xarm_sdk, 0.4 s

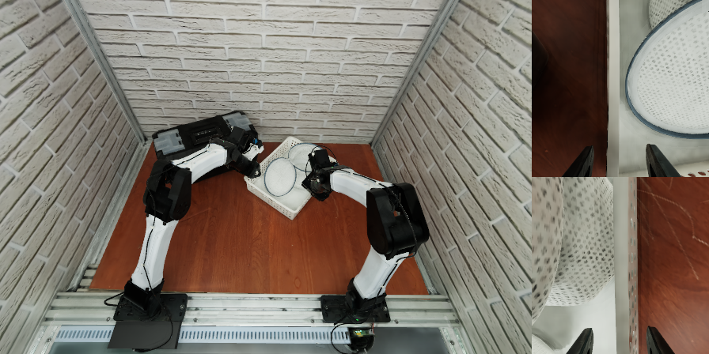R 405 -216 73, 44 0 -90, -60 -74 -30, 44. L 484 16 77, 28 -46 -84, -61 -76 21, 44. Camera -118 -12 816, 62 -2 -79, 0 -100 3
right.set_servo_cartesian([405.2, -216.4, 72.6, -161.7, -18.8, -45.3])
right.set_gripper_position(404)
left.set_servo_cartesian([484.5, 16.2, 76.8, 166.3, -29.6, -32.1])
left.set_gripper_position(409)

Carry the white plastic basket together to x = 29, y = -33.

right.set_servo_cartesian([403.8, -217.3, 67.1, -161.9, -18.9, -44.3])
right.set_gripper_position(416)
left.set_servo_cartesian([486.7, 18.1, 69.3, 166.8, -29.1, -31.7])
left.set_gripper_position(417)
